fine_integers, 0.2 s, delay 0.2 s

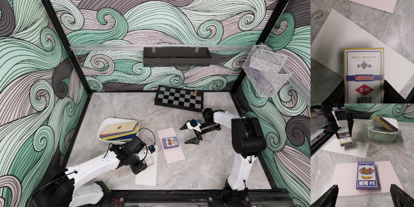R 300 -113 99, -17 91 -37, 98 18 0, 84. L 162 126 46, 16 -31 -94, -87 -50 2, 57. Camera -128 53 884, 65 0 -76, -1 -100 0
30020,-11348,9936,-13191,-15871,-8938,8449,16155,12576,4623,25235,-14540,4377,5696

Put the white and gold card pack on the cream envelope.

30022,-11347,9964,-13179,-15881,-8941,8516,17183,11512,5854,25029,-14290,5213,4562
